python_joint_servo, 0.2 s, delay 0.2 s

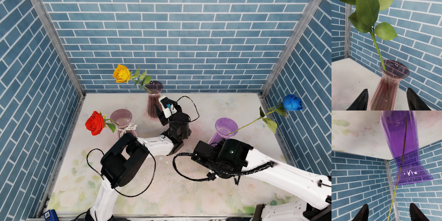R joints 58 78 71 -83 54 -77, 229 -198 242, 68 -44 -59, 64 75 17, 52. L joints -46 121 77 56 -76 -4, 455 69 248, 86 50 5, 48 -84 25, 52. Camera -119 58 893, 64 -1 -77, -1 -100 0
right.servo_j([1.012, 1.360, 1.234, -1.455, 0.943, -1.347])
right.gripper.move(0.052)
left.servo_j([-0.801, 2.118, 1.338, 0.969, -1.333, -0.067])
left.gripper.move(0.052)

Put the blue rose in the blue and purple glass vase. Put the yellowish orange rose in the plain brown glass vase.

right.servo_j([1.039, 1.342, 1.182, -1.532, 0.958, -1.302])
left.servo_j([-0.826, 2.051, 1.257, 0.953, -1.334, -0.061])
